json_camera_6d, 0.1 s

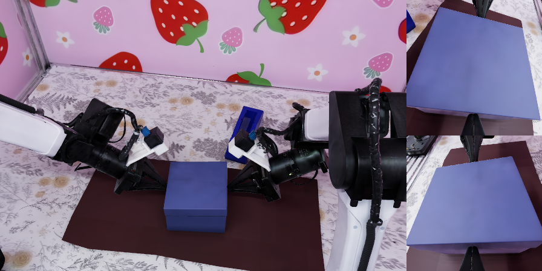R 66 110 790, -86 39 32, 5 -56 82, 0. L -91 107 798, 83 46 32, 3 54 -84, 0. Camera 714, 1 -72 -70
{"right": {"position": [0.066, 0.110, 0.790], "rotation": [-0.501, -0.727, -0.469, 0.046, -0.564, 0.824], "gripper": 0.000}, "left": {"position": [-0.091, 0.107, 0.798], "rotation": [0.563, -0.705, -0.431, 0.026, 0.536, -0.844], "gripper": 0.000}}

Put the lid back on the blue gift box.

{"right": {"position": [0.063, 0.119, 0.802], "rotation": [-0.502, -0.732, -0.460, 0.037, -0.549, 0.835], "gripper": 0.000}, "left": {"position": [-0.078, 0.099, 0.786], "rotation": [0.522, -0.716, -0.464, -0.033, 0.526, -0.850], "gripper": 0.000}}
